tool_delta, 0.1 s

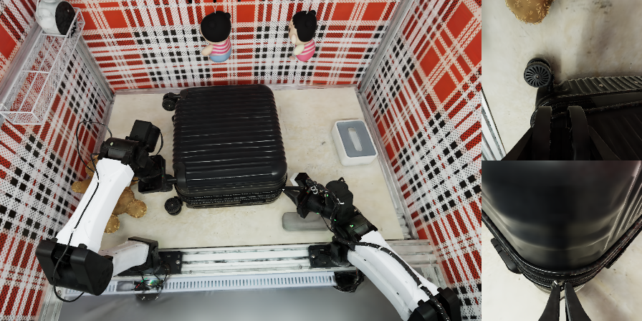R 148 821 364, -72 39 57, 62 1 78, 8. L -246 747 362, 7 98 17, -12 -16 98, 45. Camera 930, 0 86 50, 100 1 0

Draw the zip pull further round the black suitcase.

R494503501485496508492 L500500500500500500455
